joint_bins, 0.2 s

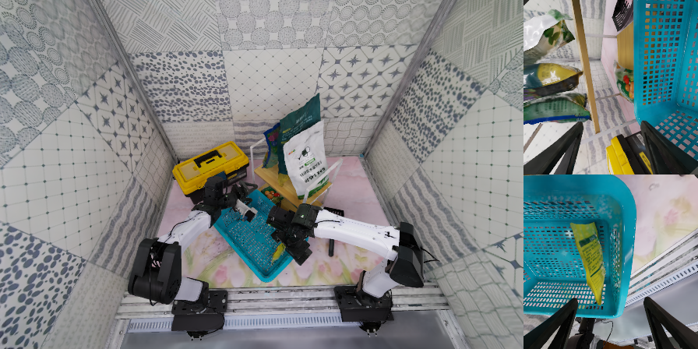R joints 62 92 78 -71 -3 109, 138 -27 149, -3 11 -99, -74 -67 -5, 87. L joints -14 82 47 6 40 112, 361 104 193, 49 -79 -38, -19 32 -93, 79. Camera -107 66 894, 63 -1 -78, -3 -100 -1

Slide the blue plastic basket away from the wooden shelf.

128 129 116 140 128 129 243 128 128 128 128 128 128 220
